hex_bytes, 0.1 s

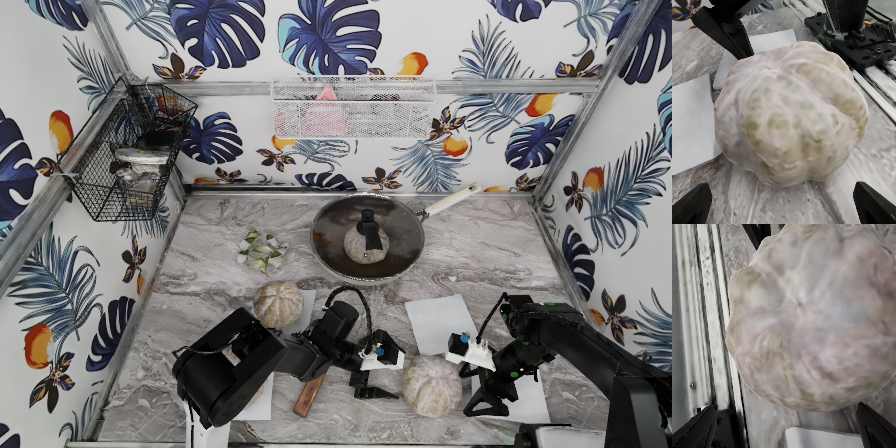R 262 801 246, -59 78 -22, 20 40 89, 91. L 122 822 290, 89 41 -17, -24 12 -96, 92. Camera 864, -1 75 66, 100 1 0

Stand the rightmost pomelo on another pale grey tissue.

80180D8177F48037FD0027FC802817800800800004
